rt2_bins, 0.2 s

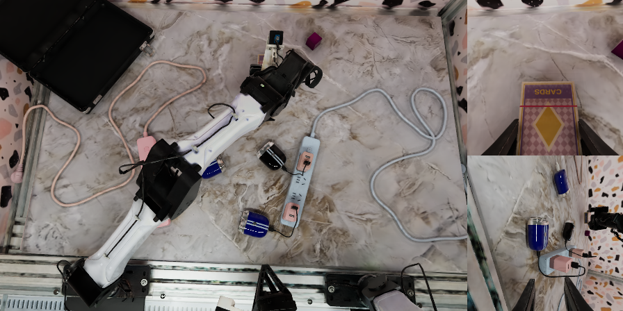R 36 -55 107, 82 17 -55, 57 -8 82, 29. L 534 -64 48, 72 1 -69, 0 -100 -2, 56. Camera 132 8 769, 23 2 -97, 4 -100 -1

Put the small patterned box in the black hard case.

0 128 128 128 128 128 128 180 128 128 129 128 128 128 146
